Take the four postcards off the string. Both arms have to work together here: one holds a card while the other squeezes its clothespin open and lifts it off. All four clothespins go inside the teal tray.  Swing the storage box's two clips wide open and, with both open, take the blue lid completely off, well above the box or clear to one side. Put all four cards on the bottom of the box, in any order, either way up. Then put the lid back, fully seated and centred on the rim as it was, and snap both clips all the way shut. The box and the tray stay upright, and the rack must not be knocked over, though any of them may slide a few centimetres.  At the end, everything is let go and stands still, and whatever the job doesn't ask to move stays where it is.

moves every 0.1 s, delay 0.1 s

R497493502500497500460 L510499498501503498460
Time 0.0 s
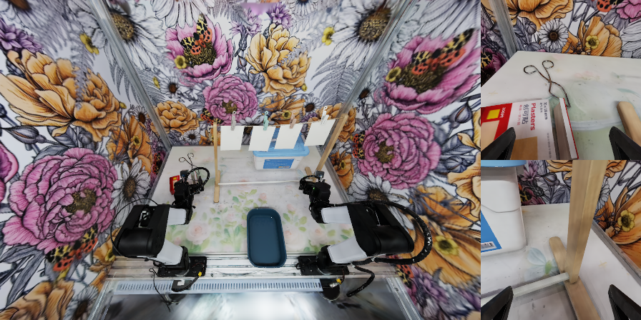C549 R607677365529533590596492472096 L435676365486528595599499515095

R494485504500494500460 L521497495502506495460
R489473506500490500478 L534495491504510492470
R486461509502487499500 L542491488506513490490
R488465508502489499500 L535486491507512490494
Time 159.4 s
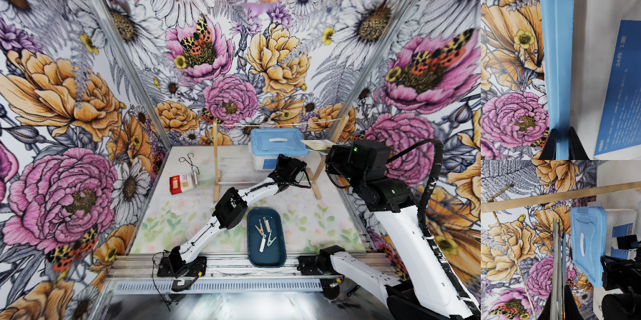C549 R588602350508534594492594467008 L558654390504517598500598483014

L500492500
L499493500
L499493501
L499494501
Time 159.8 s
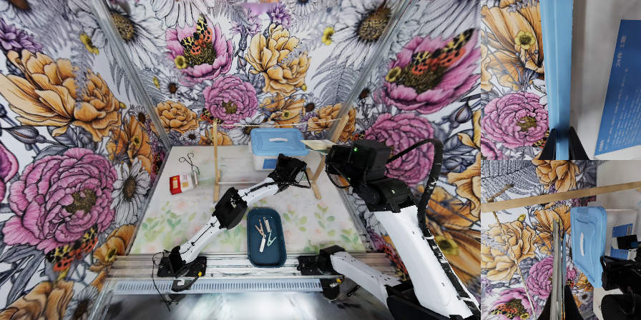C549 R588602350508534594492594467008 L558653390504517598499599483014

L500494501
L500495500
L500495500
L500495500
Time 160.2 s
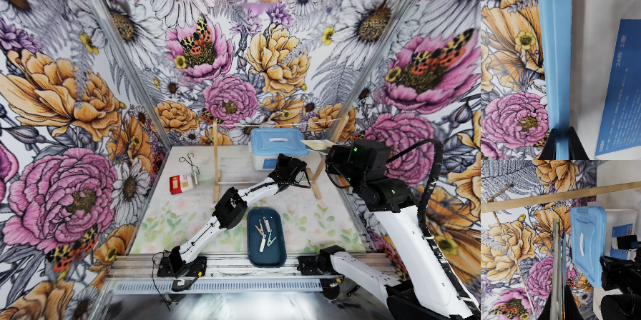C549 R588602350508534594492594467008 L558653390504517598499599483014

L500496500
L499496500
L499497501
L500497500
L500498500
L500497500
L500501501
L500504501
L500507500
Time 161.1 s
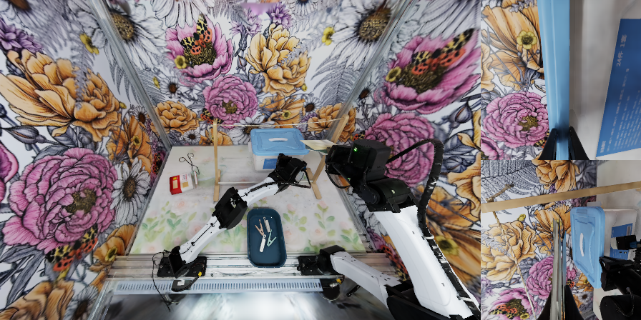C549 R588602350508534594492594467008 L558652390504516599499599484014

L500510501
L500514501
L500515501
L501516501
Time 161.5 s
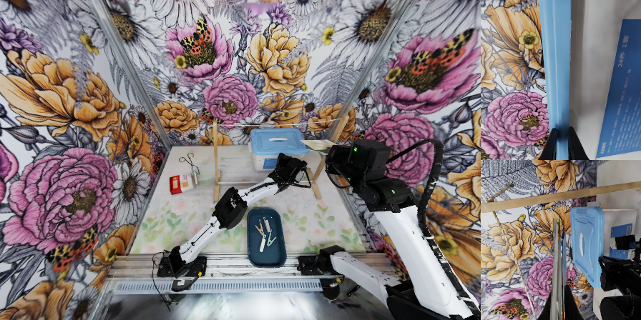C549 R588602350508534594492594467008 L558652391504515599500599485014

L501517501
L501517501
L501517501
L502517500
L502517500
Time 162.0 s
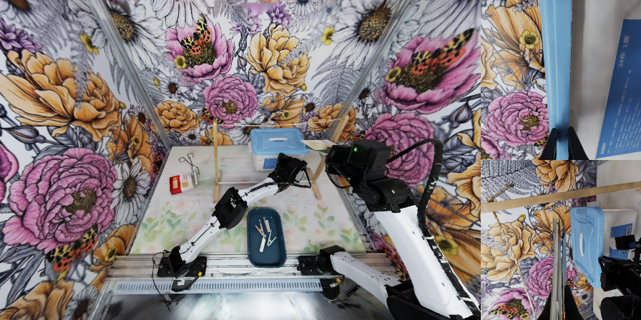C549 R588602350508534594492594467008 L558652391504514599500599486014

L502517500
L501516500
L501516500
L501515500497501501490
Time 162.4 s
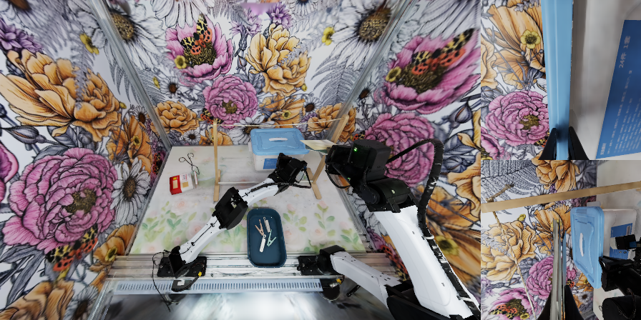C549 R588602350508534594492594467008 L558652390503513599501599487013

L501514501497501501490
L501514501497501501490
L501514501497501501490
L501514501497501501490
L501513501497501501490
L500513501497500501490
L500513501497500501490
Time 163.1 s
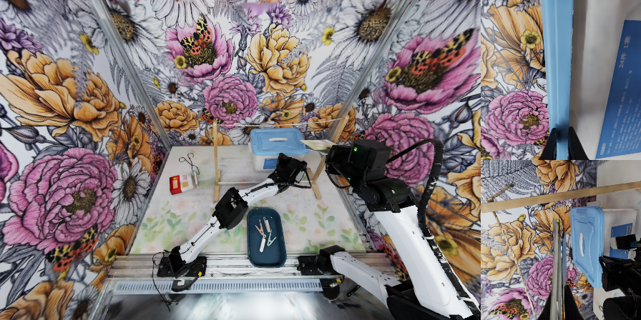C549 R588602350508534594492594467008 L559652390503513599501599487013

L500513501497500501490
L500512501497500502490
L500511501498500502490
L500511501498501502490
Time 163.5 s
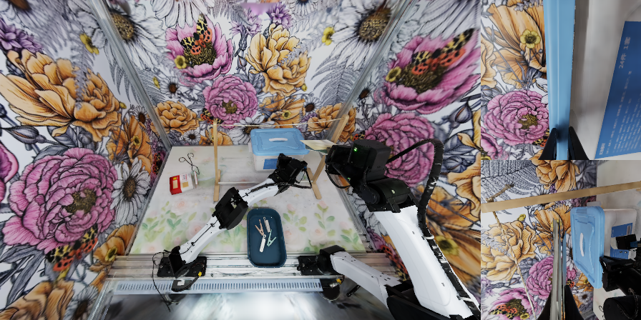C549 R588602350508534594492594467008 L559652390503514599503599486013

L500510501498501503490
L500510501498501503490
L500510501498501503490
L500510501498501503490
L500510501498501503490
L500509498498501503490
L500508495498501503490
L500507495498501503490
L500507493498501503490
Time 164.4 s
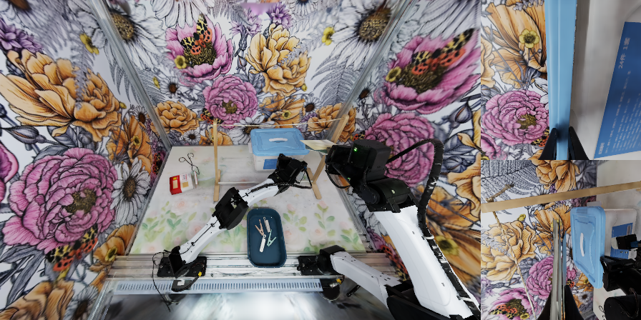C549 R588602350508534594492594467008 L559654390504514599503599485014

L500501491499500503490
L500497492500500504490
L500497492500500504490
L500498492500500504490
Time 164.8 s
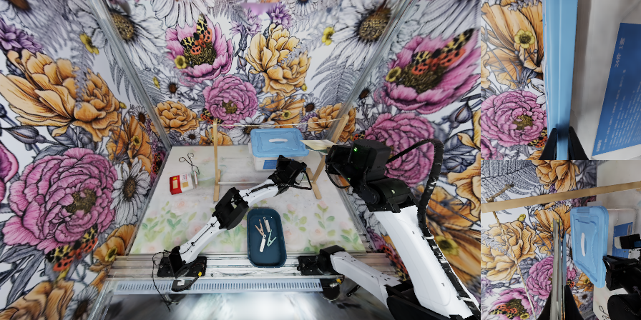C549 R588602350508534594492594467008 L559656390504516599504599484013

L500497492500500504490
L500497492500500504490
L500497493500500504490
L500497493500500504490
L500497493500500504490
L501496494500500504522
L502495496500499504522
L501494498500499505518
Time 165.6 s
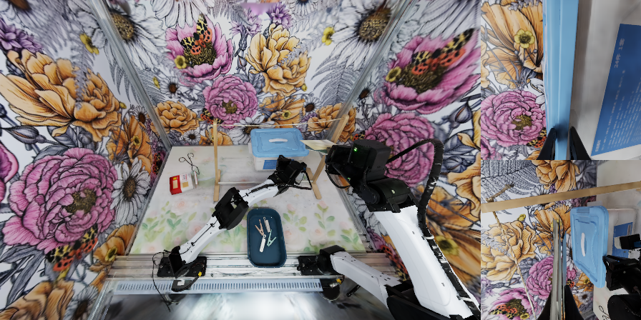C549 R588602350508534594492594467008 L559656389505517598505598483025

L501487500502499505500
L500484500504499505500
L500484501504499505500
L499484500504499505500
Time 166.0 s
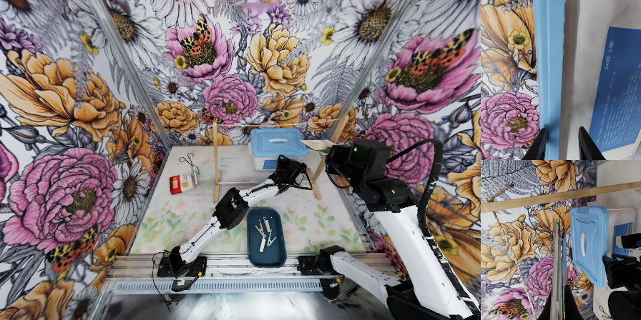C549 R588602350508534594492594466008 L559658389505519598505598481034

L499484500504499505500
L499484500504498506500
L499484500504498506500
L499485500504499506500
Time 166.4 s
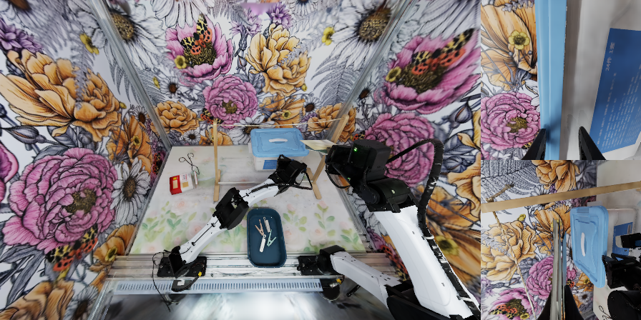C549 R588602350508534594492594467008 L560657390505519598506598481034

L498487498504499506500
L498490498503499504500
L499490498503499502500
L500492498
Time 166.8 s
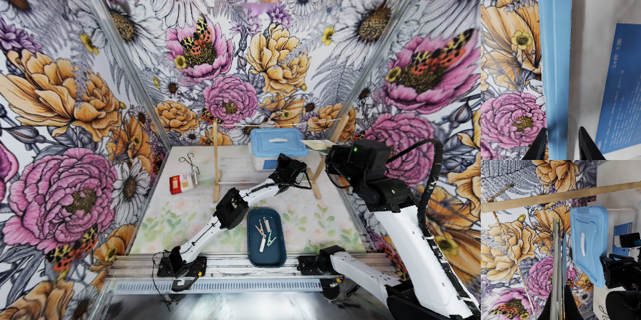C549 R588602350508534594492594467008 L559656390503517598501599483034

L501493498
L501495498
L501496498
L501497498
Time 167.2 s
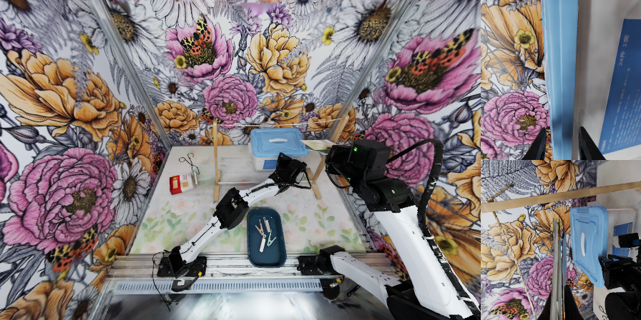C549 R588602350508534594492594467008 L559655390502516599500599484034

L500497499
L500497499
L500497499
L500496499
L500496500
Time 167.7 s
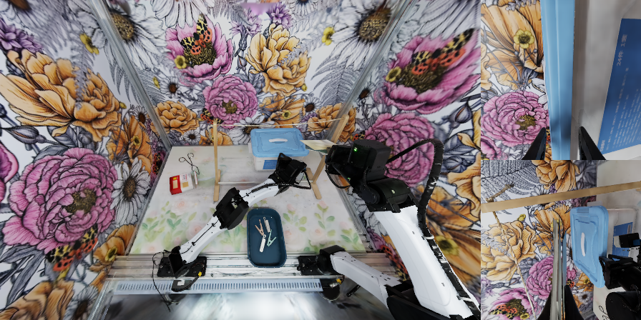C549 R588602350508534594492594466008 L559655390502516599500599484034

L499496500
L500496500
L500496499
L500495500
L500496500
L500497500
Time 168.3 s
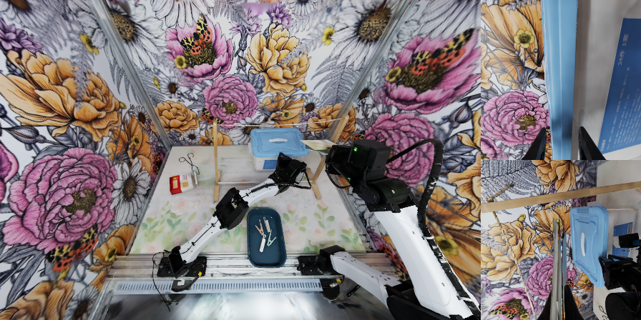C549 R588602350508534594492594466008 L558655390502516599500599484034

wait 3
L501499499
L501497499
L501495499
L500492500
L500489499
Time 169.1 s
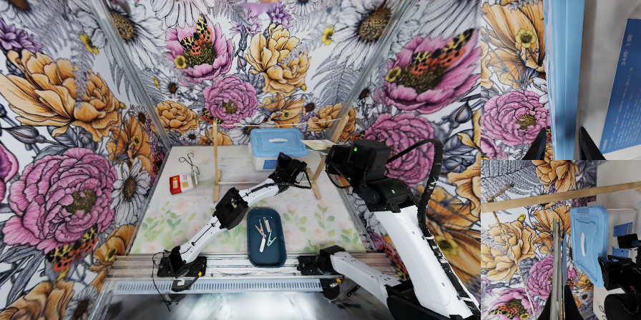C549 R588602350508534594492594466008 L558654390502516599501599484034

L500486499502500500500
L500482499505500500500
L501481499508500500500
L501485499507500500500
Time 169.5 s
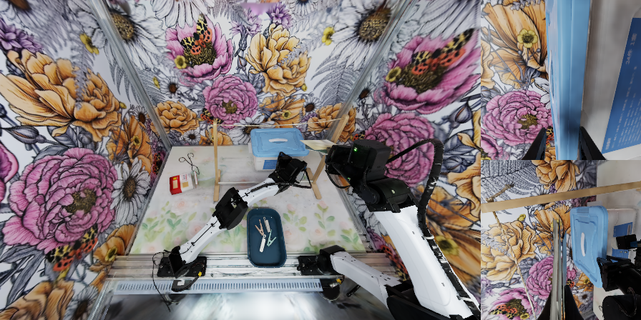C549 R588602350508534594492594466008 L558652390503515599500599485034

L500484499509499500500
L500481499511499499500
L499481499509499499500
L499481499508499498500
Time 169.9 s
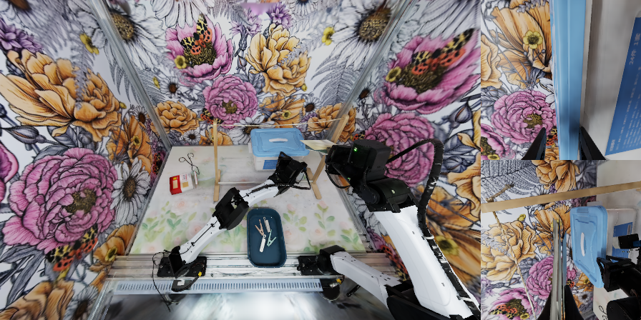C549 R588602350508534594492594466008 L559652390503510599498600490034

L499481500506499497500
L499484500505500497500
L499486500504500498500
L499487499503500498500
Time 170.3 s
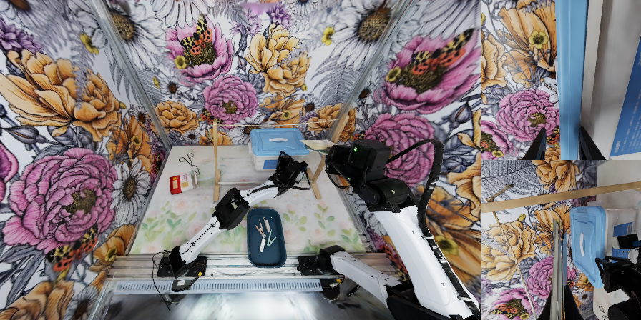C549 R588602350508534594492594466008 L559650390503506600499600494034

L500489499
L499493500
hold
hold
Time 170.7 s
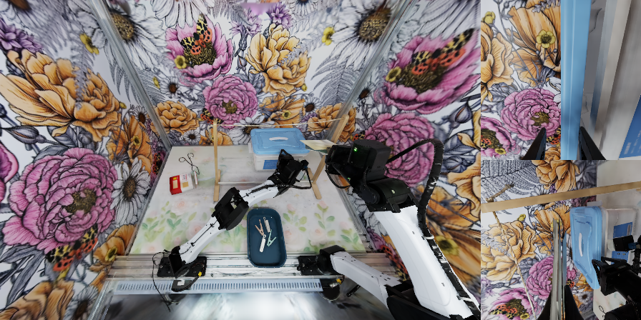C549 R588602350508534594492594466008 L559647390503503600501600497034

L500503500
L500503500
L500503500
L500503500
L500503500
L500503500
L500503500
L500503500
L500503500
L500503500
L500503501
L500503500
L500502500
L500502500
hold
L497502502
L493502503
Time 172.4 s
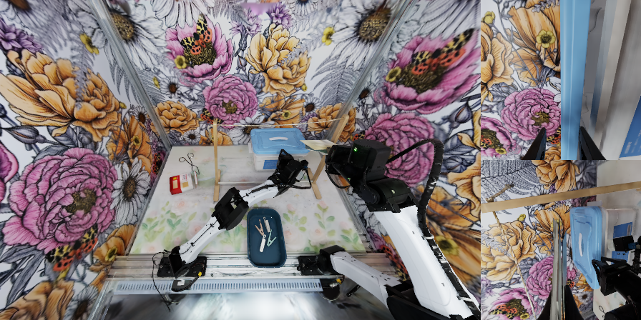C549 R588602350508534594492594466008 L558647390503504600501600496034

L490502505
L489497505
L488489509502501497500
L488488510502501497500
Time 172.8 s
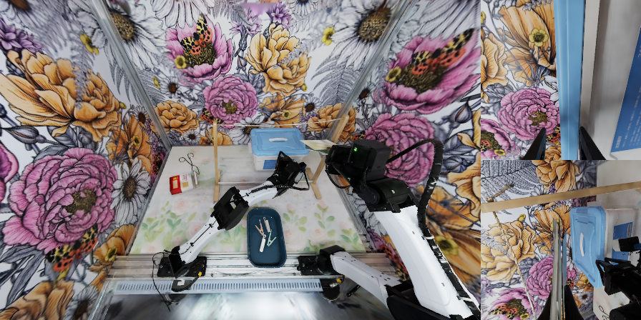C549 R588602350508534594492594466008 L557650389502506600498600494034

L490489510501501497500
L493492508
L492494509
L490495511
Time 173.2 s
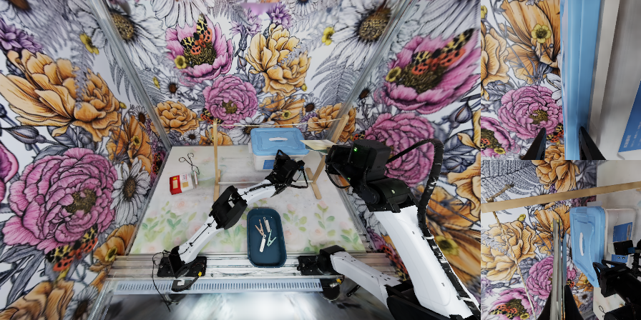C549 R588602350508534594492594466008 L555649391502505600499600495034

L488494512
L488494512
L490495511
L492496509
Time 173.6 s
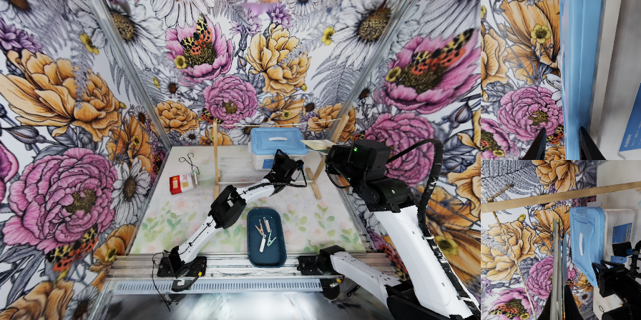C549 R588602350508534594492594466008 L554648392503506600499600494034

L493496508
L494496507
L494496507
L494496507
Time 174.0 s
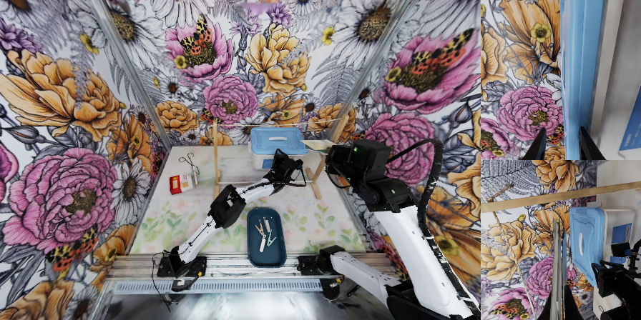C549 R588602350508534594492594466008 L553648392503506600499600494034

L495496505
L498496502
L501496499
L503497497
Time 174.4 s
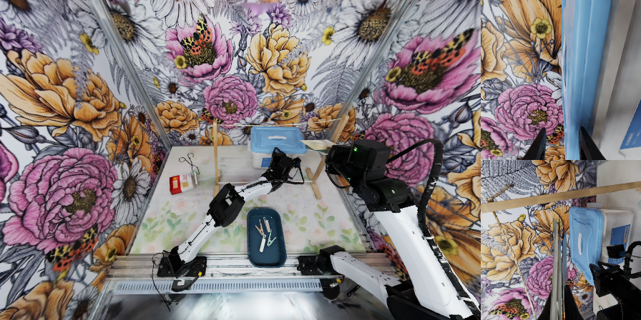C549 R588602350508534594492594466008 L551648395502505600500600495034

L505499496
L505501496
L505502496
L503502498
L502502499
L501502499
L502502499
L502502499
L502502499
L501502499
L501502500
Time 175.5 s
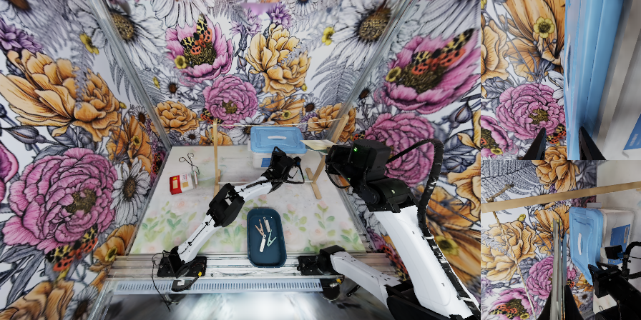C549 R588602350508534594492594466008 L551647395502504600501600496034

L500502500
hold
L500502500
hold
L499502496496502501500
L497502492493503501500
L495504489490504501500
L495502488489504500500
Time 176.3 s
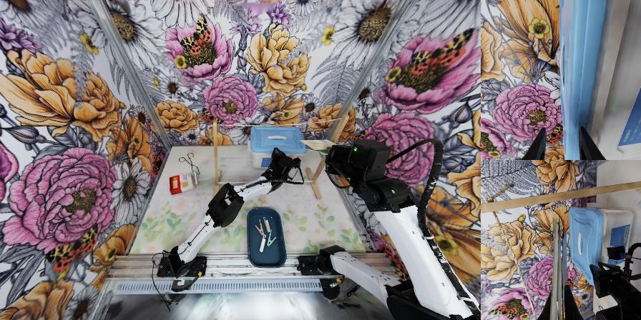C549 R588602350508534594492594466008 L550648394503508600500600492034

L496504489489503499500
L496511491489503500500
L496517493489503501500
L496519494489502501500
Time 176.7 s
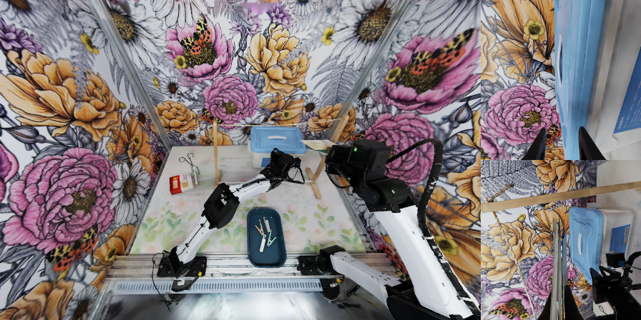C549 R588602350508534594492594466008 L549647391507517598501598483034

L495517496489502501500
L496511497492501500500
L497503498496501500500
L498496499
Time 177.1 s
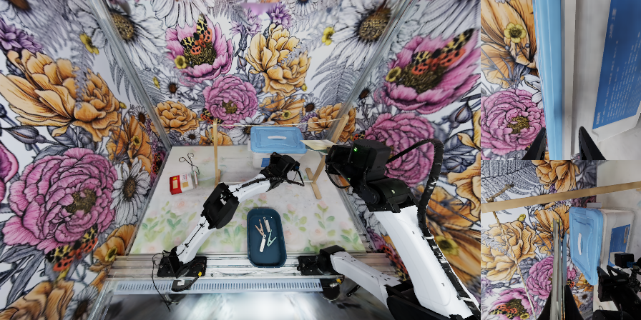C549 R588602350508534594492594466008 L549653389509527596499596473034

L498493500
L497493500
L497493500
L498494500
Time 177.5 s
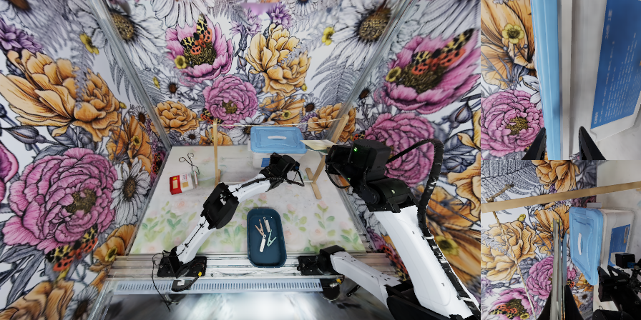C549 R588602350508534594492594466008 L549653389509528596499596472034

L498498500
L499503500
L499505501
L499505501
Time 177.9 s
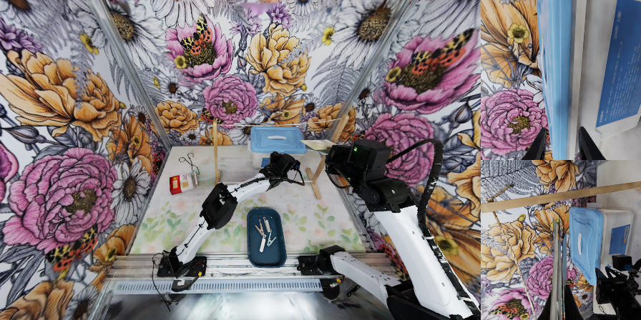C549 R588602350508534594492594466008 L549651389510527596500596473034

L499504501
L499504501
L499503501
L500502501
hold
L499504505497501499540
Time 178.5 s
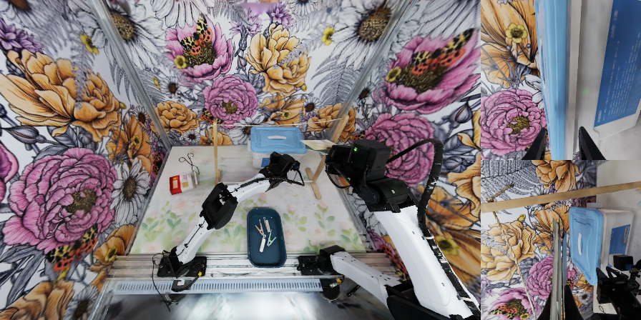C549 R588602350508534594492594466008 L549652388510527596499596473034

L498506509494502499540
L498510514493501499537
L500511517493501499517
L503517516494501500508
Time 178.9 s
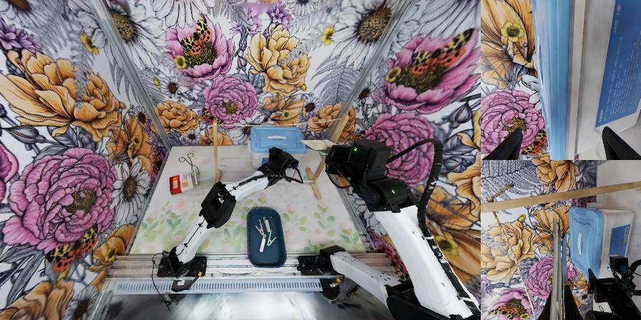C549 R588602350508534594492594466008 L547650391511531595501595469085

L505529513494501503500
L505535510494501504500
L505532509496501504500
L504525509497501503500
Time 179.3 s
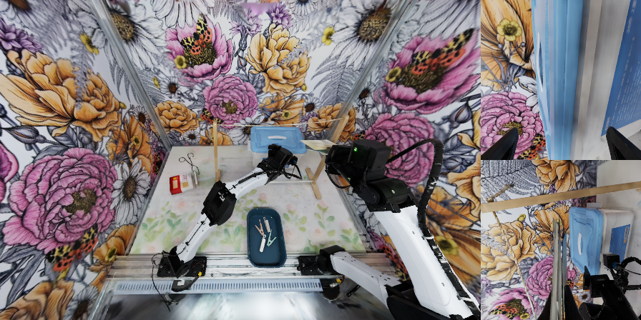C549 R588602350508534594492594466008 L548653395511534593502594466090

L504518508
L504516508
L504518508
L504519507
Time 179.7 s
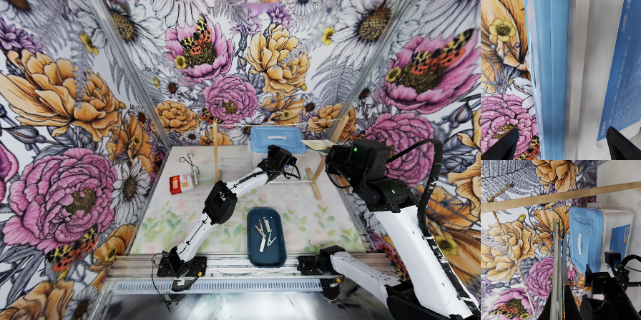C549 R588602350508534594492594466008 L548655396512535593501594465090

L504519506
L503516505
L504513504
L504512504
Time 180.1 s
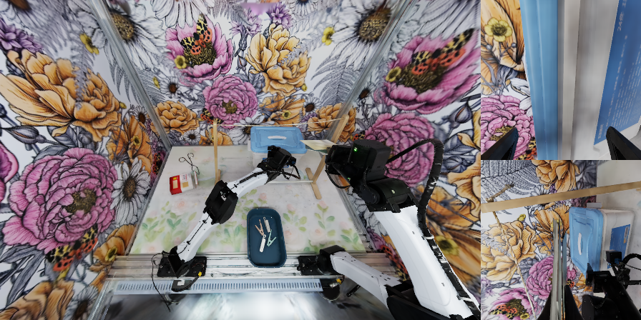C549 R588602350508534594492594466008 L548657397511535593501593464090

L503511503
L501508502
L500503501
hold
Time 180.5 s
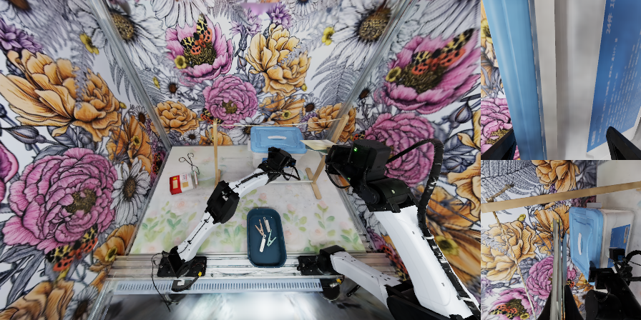C549 R588602350508534594492594466008 L548660398511536593499593464090

L500498500
L500498500
L500498500
L500498500
L500498500
L501498500
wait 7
